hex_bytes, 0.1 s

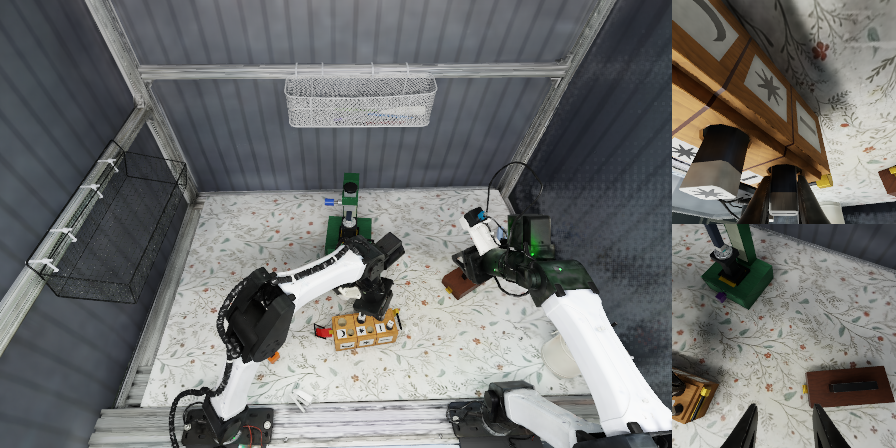R 292 637 425, -32 70 64, 90 1 44, 39. L 107 792 352, 29 94 -17, 48 1 88, 17. Camera 880, -1 77 63, 100 1 0

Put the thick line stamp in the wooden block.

80080080080080080092B7FB8047FF7C47F1816A84
